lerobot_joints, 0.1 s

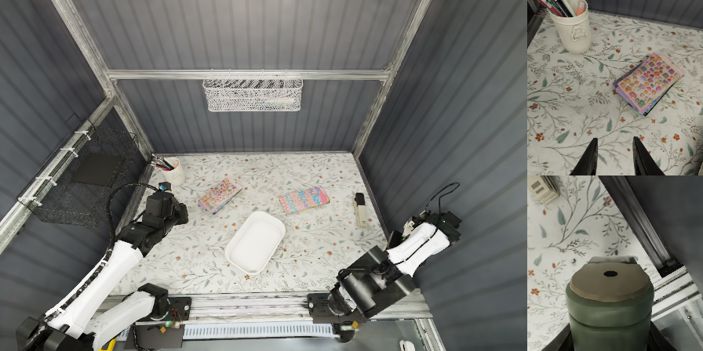R joints -61 74 63 -71 -4 -26, 123 -502 144, 13 -8 -99, -57 -82 -1, 52. L joints -19 55 45 -32 -15 -20, 294 253 184, 76 1 -65, 10 -99 10, 29. Camera -126 -47 876, 64 -1 -77, -2 -100 0
{"right_j1.pos": -61.4, "right_j2.pos": 74.2, "right_j3.pos": 63.2, "right_j4.pos": -71.3, "right_j5.pos": -3.8, "right_j6.pos": -26.0, "right_grip.pos": 56, "left_j1.pos": -18.7, "left_j2.pos": 54.8, "left_j3.pos": 44.5, "left_j4.pos": -31.7, "left_j5.pos": -14.9, "left_j6.pos": -20.3, "left_grip.pos": 32}

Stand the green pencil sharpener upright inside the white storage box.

{"right_j1.pos": -58.2, "right_j2.pos": 74.5, "right_j3.pos": 63.6, "right_j4.pos": -71.3, "right_j5.pos": -3.6, "right_j6.pos": -24.7, "right_grip.pos": 41, "left_j1.pos": -18.7, "left_j2.pos": 54.8, "left_j3.pos": 44.5, "left_j4.pos": -31.7, "left_j5.pos": -14.9, "left_j6.pos": -20.3, "left_grip.pos": 33}
